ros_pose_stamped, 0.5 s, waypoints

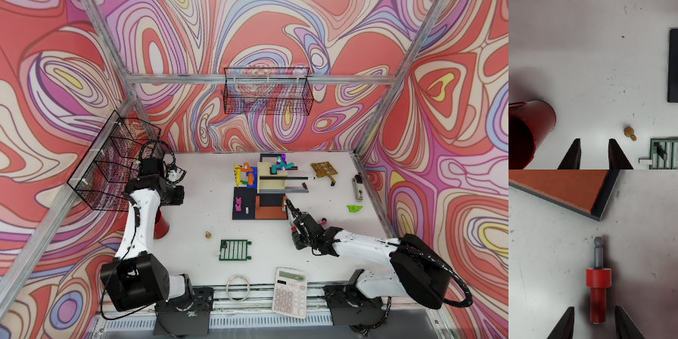R 226 -136 24, 46 18 -87, 36 -93 -1, 34. L 309 347 201, 41 -5 -91, 0 -100 5, 22. Camera -123 65 890, 64 -2 -77, -2 -100 1
right_pose: {position: {x: 0.2261, y: -0.1356, z: 0.0240}, orientation: {x: -0.950, y: -0.176, z: -0.252, w: 0.050}}
right_gripper: {position: 0.0337}
left_pose: {position: {x: 0.3088, y: 0.3472, z: 0.2008}, orientation: {x: 0.978, y: 0.004, z: 0.207, w: 0.025}}
left_gripper: {position: 0.0225}

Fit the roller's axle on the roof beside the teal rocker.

right_pose: {position: {x: 0.2316, y: -0.1334, z: 0.0156}, orientation: {x: -0.949, y: -0.176, z: -0.258, w: 0.048}}
right_gripper: {position: 0.0346}
left_pose: {position: {x: 0.3088, y: 0.3473, z: 0.2007}, orientation: {x: 0.978, y: 0.004, z: 0.207, w: 0.025}}
left_gripper: {position: 0.0231}
